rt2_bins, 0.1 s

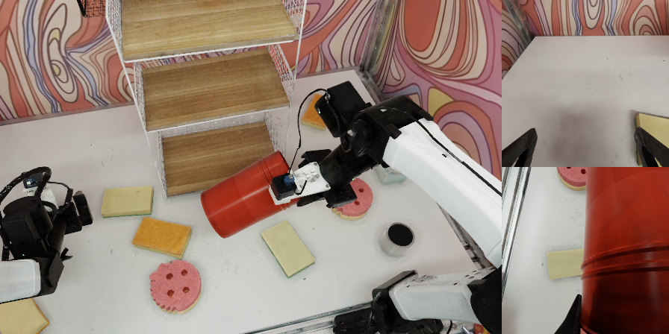R 209 -175 197, 10 46 -88, 97 17 20, 8. L 381 315 90, 90 11 -42, 10 -99 -6, 95. Camera -123 -9 789, 58 -12 -81, -22 -98 -1

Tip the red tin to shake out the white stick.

0 128 137 122 132 135 130 255 128 128 128 128 128 128 0
